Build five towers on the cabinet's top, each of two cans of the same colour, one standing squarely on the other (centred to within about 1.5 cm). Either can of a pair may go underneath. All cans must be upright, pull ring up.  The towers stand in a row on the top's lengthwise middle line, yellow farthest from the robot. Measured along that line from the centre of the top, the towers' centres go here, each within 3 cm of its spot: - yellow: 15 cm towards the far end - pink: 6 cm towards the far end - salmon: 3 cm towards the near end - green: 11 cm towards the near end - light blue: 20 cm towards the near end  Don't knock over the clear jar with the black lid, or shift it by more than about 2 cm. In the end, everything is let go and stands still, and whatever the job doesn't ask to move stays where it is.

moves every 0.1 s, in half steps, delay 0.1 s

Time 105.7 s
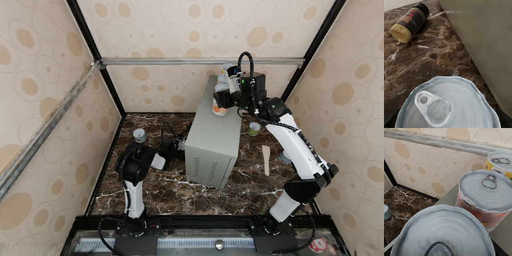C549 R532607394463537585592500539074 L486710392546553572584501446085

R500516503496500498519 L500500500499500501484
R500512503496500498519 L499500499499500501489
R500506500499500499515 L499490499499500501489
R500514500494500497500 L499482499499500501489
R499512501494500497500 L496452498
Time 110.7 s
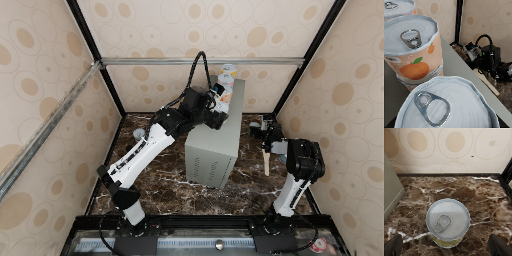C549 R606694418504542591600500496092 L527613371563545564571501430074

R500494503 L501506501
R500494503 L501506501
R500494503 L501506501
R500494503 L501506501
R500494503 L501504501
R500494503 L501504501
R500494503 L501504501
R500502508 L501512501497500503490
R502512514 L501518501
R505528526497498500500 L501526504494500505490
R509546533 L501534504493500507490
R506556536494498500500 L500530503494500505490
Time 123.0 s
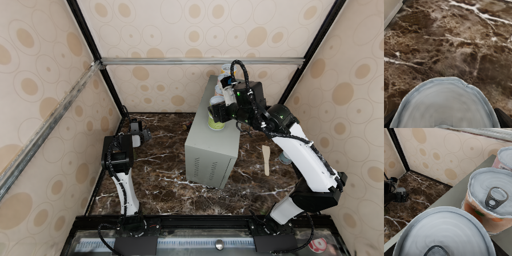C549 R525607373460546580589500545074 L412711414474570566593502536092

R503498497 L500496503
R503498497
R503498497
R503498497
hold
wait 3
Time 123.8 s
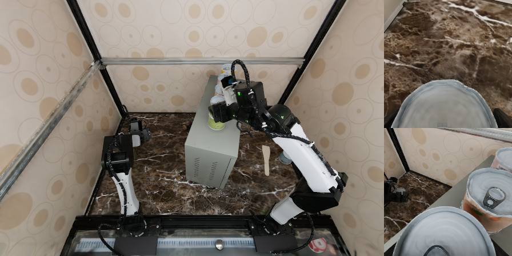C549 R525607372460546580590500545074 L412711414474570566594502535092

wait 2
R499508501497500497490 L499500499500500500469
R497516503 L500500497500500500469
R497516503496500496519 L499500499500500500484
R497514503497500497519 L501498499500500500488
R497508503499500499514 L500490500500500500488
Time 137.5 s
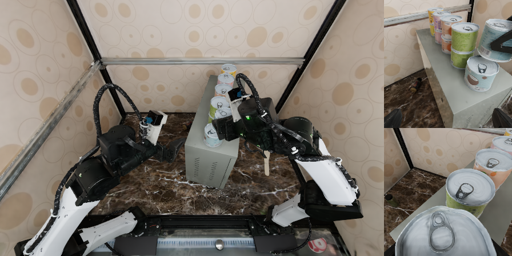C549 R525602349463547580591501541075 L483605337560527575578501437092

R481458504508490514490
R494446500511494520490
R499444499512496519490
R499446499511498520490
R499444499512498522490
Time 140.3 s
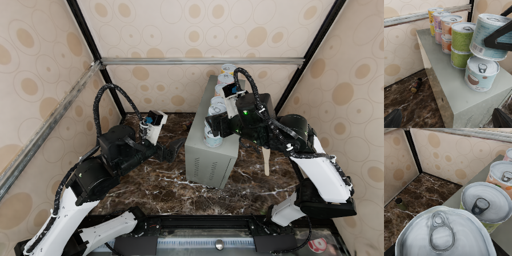C549 R521598350456543579589505546075 L483605337560527575578501437092

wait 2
R500504500499500499490
R499512501
R497520500496500496490
R496526501496500493490
R499522501496500496490
R497526503496500493490
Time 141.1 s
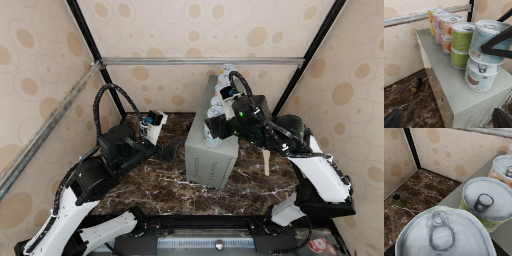C549 R520602350458546578589503546075 L483605337560527575578501437092

R497524503496500493490
R499518501
R499516501
R499516501497500497490
R500502500
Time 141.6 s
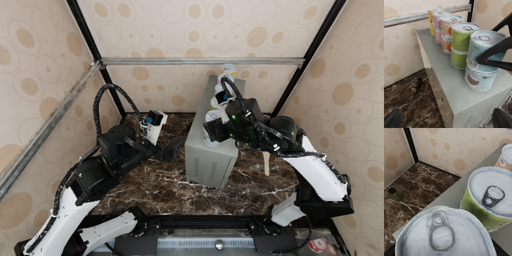C549 R519607350460550577589499546075 L483605337560527575578501437092

R500496500
R501496499
R503496500
R503496500
R503496500
R504496499
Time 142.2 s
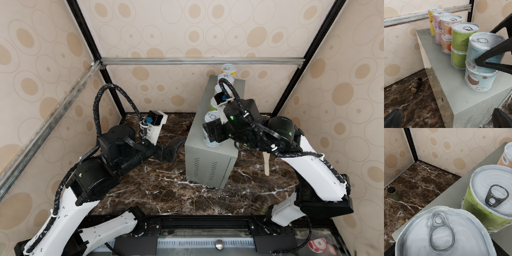C549 R519608351460551577589499546075 L483605337560527575578501437092

R504496499
R504496499
R506496497
R504496496
R504496496
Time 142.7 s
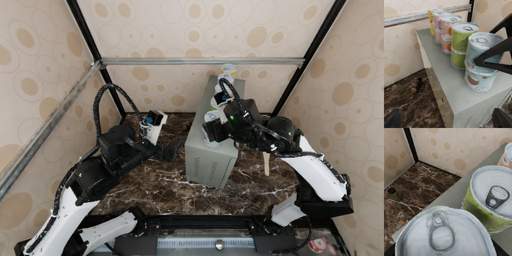C549 R519608351460550577589500546075 L483605337560527575578501437092

R504496496
R504496496
R504496496
R503496497
hold
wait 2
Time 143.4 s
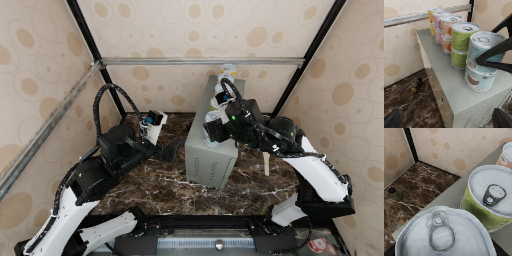C549 R520607350460550577589500546075 L483605337560527575578501437092

R499506501497500497490
R497514503497500494490
R496512501497500494519
R496512501499500496519
R497504503499500499514
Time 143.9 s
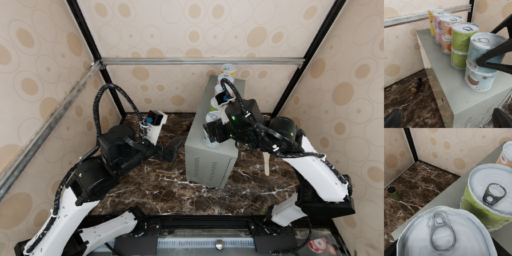C549 R520607350460550577589499546085 L483605337560527575578501437092

R500500503500502500500
R500490500501500501500
R500478497501500504500
R508452485507500513500
R511436474509502516500
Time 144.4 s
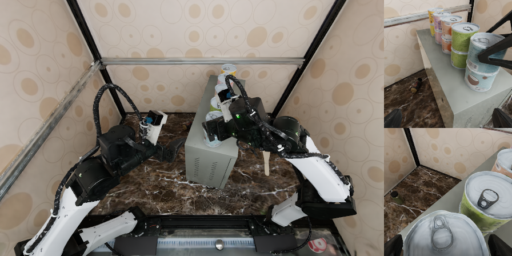C549 R520603350458546578589503546092 L483605337560527575578501437092

R529446437509502513500
R547454410510504510500
R547464418519506509500
R537466449529514511500
R520504487526516492500
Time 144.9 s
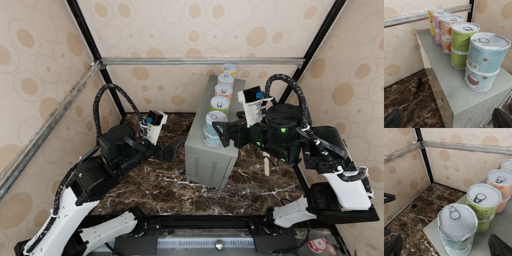C549 R527587334448529580585512551092 L483605337560527575578501437092

R504530504519514477500
R490538512512512472500
R484538509507508475500
R486526505503504483500
R486522505503504486500
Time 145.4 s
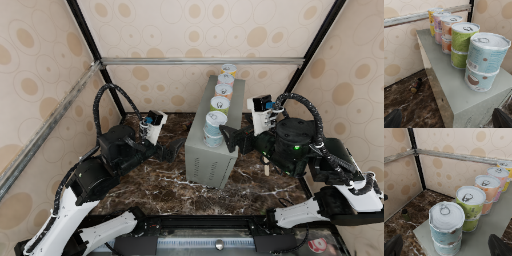C549 R530588333453522585588505547092 L483605337560527575578501437092

R484524504501502486500
R484526504501502486500
R484524501499500487500
R484522501499500487500
R487518501499500490500
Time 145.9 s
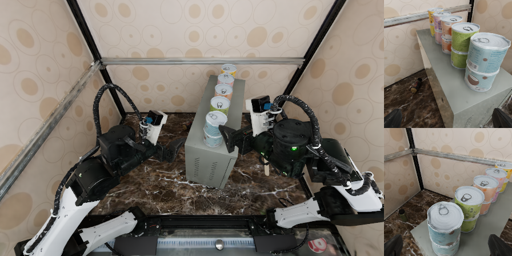C549 R530588333454523586589502546092 L483605337560527575578501437092

R493512501499500493500
R501506501
R503500500
R503500500
hold
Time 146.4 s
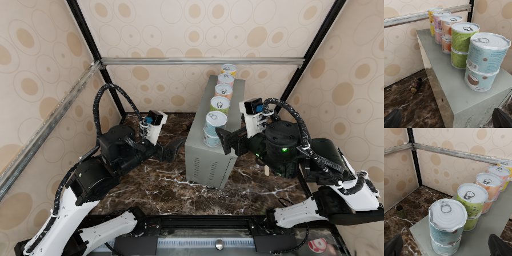C549 R528591333455525586589499546092 L483605337560527575578501437092

hold
hold
hold
hold
hold
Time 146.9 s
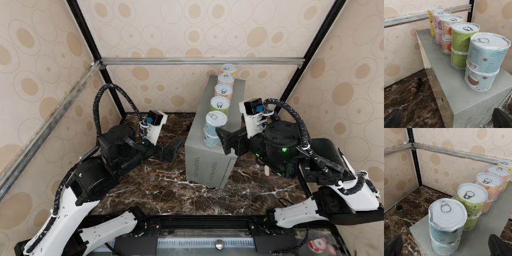C549 R528591333455525586589498546092 L483605337560527575578501437092

hold
hold
hold
hold
hold
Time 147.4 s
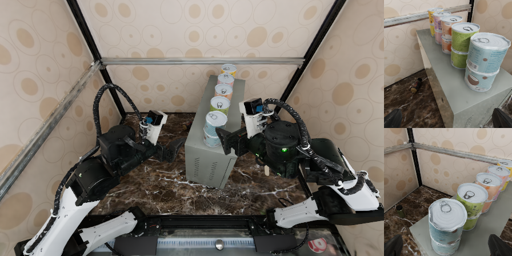C549 R528591333455525586589498546092 L483605337560527575578501437092

hold
hold
hold
hold
hold
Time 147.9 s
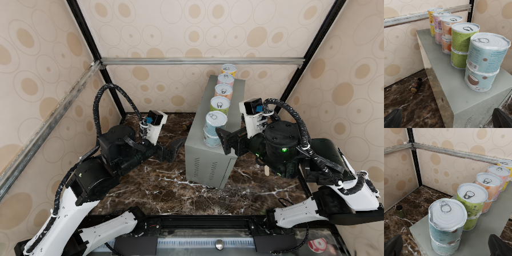C549 R528591333455525586589498546092 L483605337560527575578501437092

done
